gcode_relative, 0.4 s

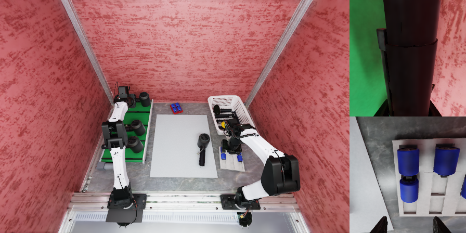R 253 -268 93, 1 0 -100, -13 -99 0, 45. L 651 367 133, 76 -3 -65, 65 0 76, 35. Camera -119 57 893, 63 0 -78, 0 -100 1

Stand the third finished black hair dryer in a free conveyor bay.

T1 G91 G1 X0.0 Y0.0 Z0.0 A0.0 B0.0 C0.0 S45.1
T2 G91 G1 X-2.0 Y0.0 Z-17.3 A-0.1 B0.8 C0.2 S0.0
